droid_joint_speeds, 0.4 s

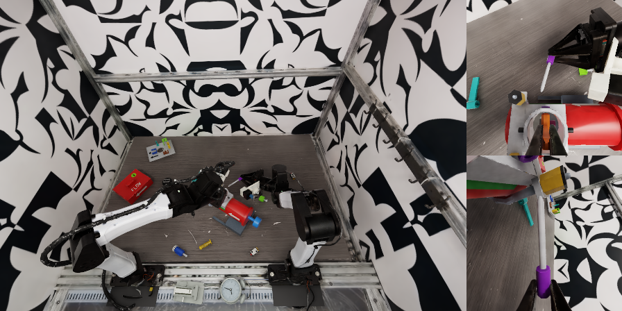R joints 8 98 38 35 -52 -91, 370 -118 123, 45 85 -26, 40 7 91, 12. L joints -58 88 73 -31 -17 -16, 268 -27 197, 59 -38 -72, -56 -83 -1, 6. Camera -133 -87 921, 62 1 -78, 0 -100 -2

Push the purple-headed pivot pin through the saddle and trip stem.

[0.00, 0.08, 0.01, 0.13, -0.09, -0.13, 1.00, 0.00, 0.00, 0.00, 0.00, 0.00, 0.00, 1.00]
